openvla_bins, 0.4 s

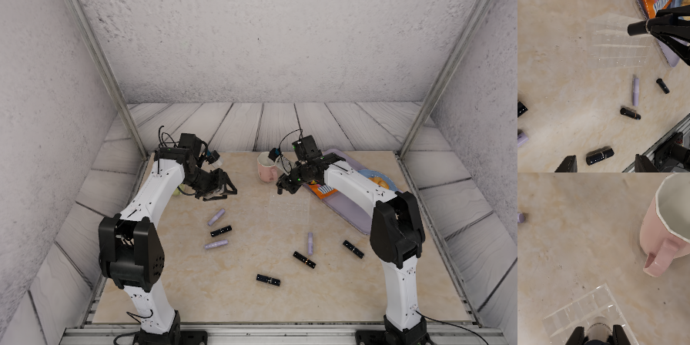R 77 35 951, -50 25 83, 59 -60 53, 19. L -93 64 843, 63 39 67, 77 -34 -53, 38. Camera 887, 0 -66 -75

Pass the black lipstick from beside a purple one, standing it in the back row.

128 130 135 131 127 130 0 120 141 138 144 135 166 105
